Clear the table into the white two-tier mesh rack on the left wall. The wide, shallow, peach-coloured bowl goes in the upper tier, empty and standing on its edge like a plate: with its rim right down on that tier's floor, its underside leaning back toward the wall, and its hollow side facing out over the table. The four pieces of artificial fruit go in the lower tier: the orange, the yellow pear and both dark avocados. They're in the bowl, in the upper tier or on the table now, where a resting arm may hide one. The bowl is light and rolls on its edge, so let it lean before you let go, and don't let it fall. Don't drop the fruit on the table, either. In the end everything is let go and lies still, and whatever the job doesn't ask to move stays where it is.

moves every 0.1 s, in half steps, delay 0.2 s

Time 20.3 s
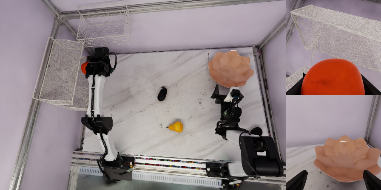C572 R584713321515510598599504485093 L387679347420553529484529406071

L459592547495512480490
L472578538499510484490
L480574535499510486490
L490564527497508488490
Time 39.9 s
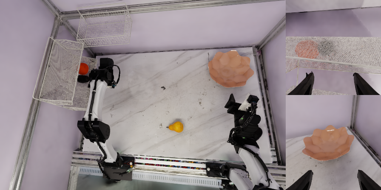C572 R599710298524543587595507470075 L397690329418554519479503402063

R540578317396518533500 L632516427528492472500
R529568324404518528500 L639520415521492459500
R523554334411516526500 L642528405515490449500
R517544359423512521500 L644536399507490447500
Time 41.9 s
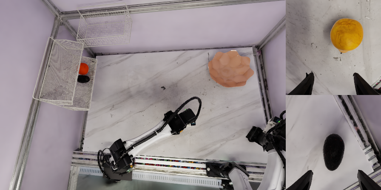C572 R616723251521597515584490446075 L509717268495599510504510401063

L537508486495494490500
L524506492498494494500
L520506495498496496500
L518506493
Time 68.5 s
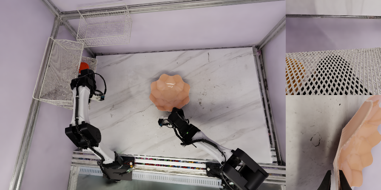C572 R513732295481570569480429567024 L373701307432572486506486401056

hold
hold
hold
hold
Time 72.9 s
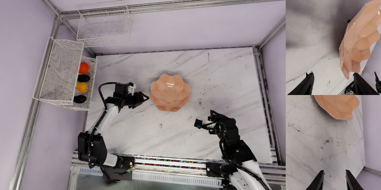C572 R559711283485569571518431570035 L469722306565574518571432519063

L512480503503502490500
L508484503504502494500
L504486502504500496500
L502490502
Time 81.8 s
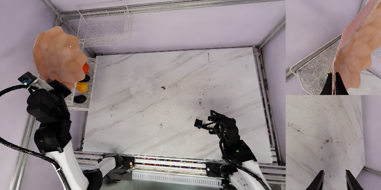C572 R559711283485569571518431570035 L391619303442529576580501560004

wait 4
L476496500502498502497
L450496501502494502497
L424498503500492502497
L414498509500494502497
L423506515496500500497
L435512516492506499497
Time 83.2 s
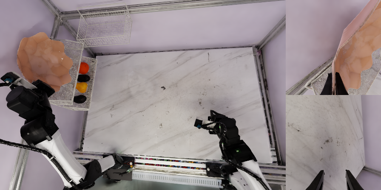C572 R559711283485569571518431570035 L369625304438537569576506565004

L484534503487508481498
L486528499493506480498
L496520498497504484498
L500518496497502488497
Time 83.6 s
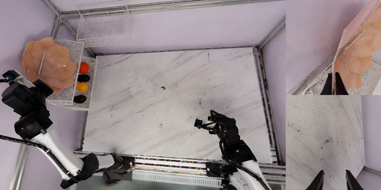C572 R559711283485569571518431570035 L366630306444546569579505561004

L500512496497500492498
L498506498
L498506498
L498506498
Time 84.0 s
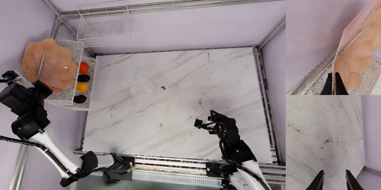C572 R559711283485569571518431570035 L366631305446549569580503560004

L500506498
L500506498
L500504500
hold
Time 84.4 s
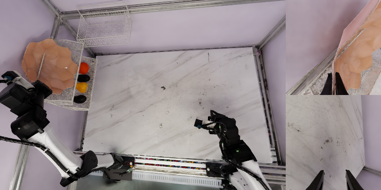C572 R559711283485569571518431570035 L366631305447549569580502560004

hold
hold
hold
L500502500500500500531
L500502500500500500531
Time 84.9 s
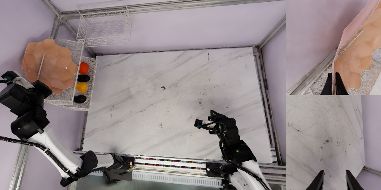C572 R559711283485569571518431570035 L366631305447550569580501560004

L500502500500500500522
hold
hold
hold
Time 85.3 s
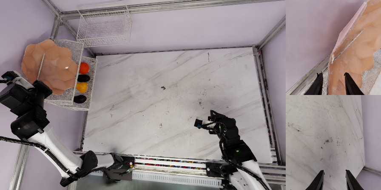C572 R559711283485569571518431570035 L366631305447550569580501560034

hold
L515490481
L530478460504500500500
L550464437506498500500
L571452415508498499500
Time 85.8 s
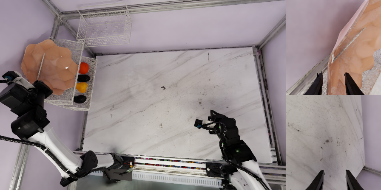C572 R559711283485569571518431570035 L366632305447550569580501560034

L589460416506498500500
L600478428
L585502446
L562518462494494496500
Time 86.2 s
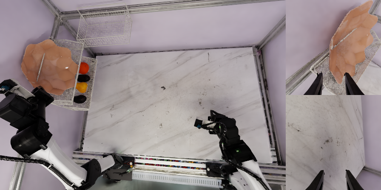C572 R559711283485569571518431570035 L376624295447545572580498560034

L526524474492490497500
L509520483492490499500
L499510486494492500500
L499506488496494500500
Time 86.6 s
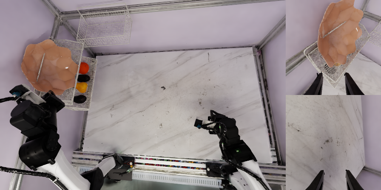C572 R559711283485569571518431570035 L387624290448546572580498560034

L501506490
L503506492
L504506494
L504504494
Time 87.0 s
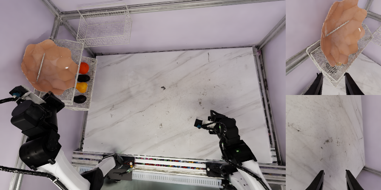C572 R559711283485569571518431570035 L387625289446547570579498562034

L502500494
L502498496
L502496498
L500496500
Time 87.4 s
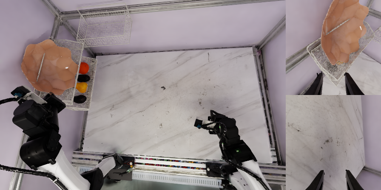C572 R559711283485569571518431570036 L387626289446548569578499562034

hold
hold
hold
hold
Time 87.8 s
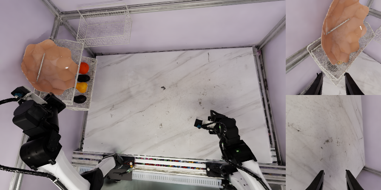C572 R559711283485569571518431570036 L387626289446548569578499562034

hold
hold
hold
hold
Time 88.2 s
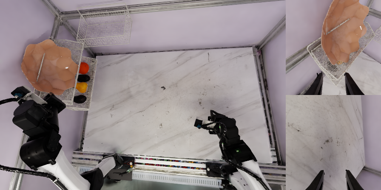C572 R559711283485569571518431570036 L387626289446548569578499562034

L502496500
hold
hold
hold
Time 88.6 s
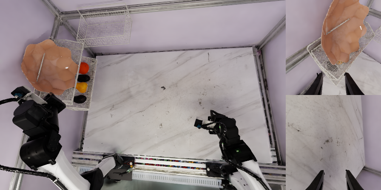C572 R559711283485569571518431570036 L387626289446548569578499562034

done
